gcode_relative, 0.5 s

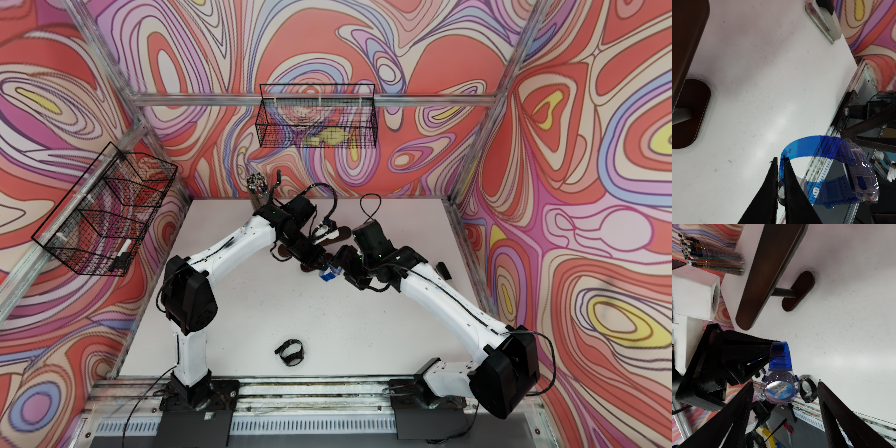R 269 -72 216, 36 55 -76, -32 -69 -65, 65. L 305 -25 173, -12 -55 -83, -69 -55 47, 5. Camera -125 -61 899, 63 0 -78, -1 -100 0

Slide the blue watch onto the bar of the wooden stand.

T1 G91 G1 X1.6 Y3.0 Z-3.7 A0.0 B0.0 C0.0 S64.0
T2 G91 G1 X0.0 Y0.0 Z0.0 A0.0 B0.0 C0.0 S0.0
